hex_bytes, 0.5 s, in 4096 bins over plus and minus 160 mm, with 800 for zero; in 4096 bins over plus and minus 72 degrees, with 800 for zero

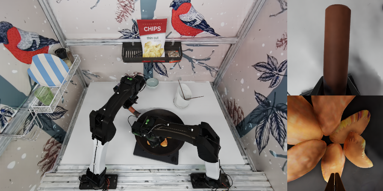R 92 779 318, 35 91 23, 79 -41 46, 0. L -115 701 510, -29 94 19, 59 2 81, 31. Camera 884, -1 77 64, 100 1 0

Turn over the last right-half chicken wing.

8018718889FA77B87250E800800800800800800B9B
